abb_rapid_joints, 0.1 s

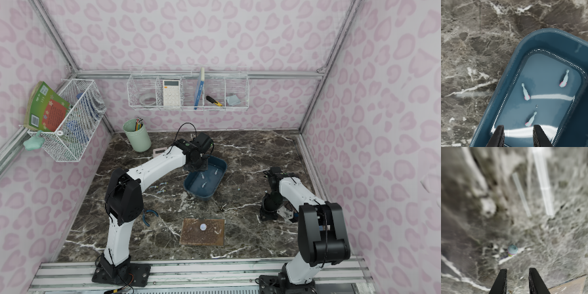R joints 8 95 59 -60 -14 114, 241 -228 41, -15 21 -97, -94 27 20, 22. L joints -33 121 107 -57 -14 -36, 424 73 112, 39 3 -92, 9 -100 0, 29. Camera -91 -70 877, 64 5 -76, 7 -100 0
T_ROB_R: MoveAbsJ [7.9,95.5,59.0,-59.7,-13.6,114.3], vmax, fine, tool0;
T_ROB_R: g_MoveTo 22.3;
T_ROB_L: MoveAbsJ [-33.3,120.5,106.5,-57.0,-14.4,-36.1], vmax, fine, tool0;
T_ROB_L: g_MoveTo 29.3;

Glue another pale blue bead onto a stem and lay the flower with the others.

T_ROB_R: MoveAbsJ [7.7,95.8,59.0,-59.8,-14.2,114.3], vmax, fine, tool0;
T_ROB_R: g_MoveTo 22.7;
T_ROB_L: MoveAbsJ [-37.8,130.3,111.6,-56.7,-25.7,-57.8], vmax, fine, tool0;
T_ROB_L: g_MoveTo 28.9;
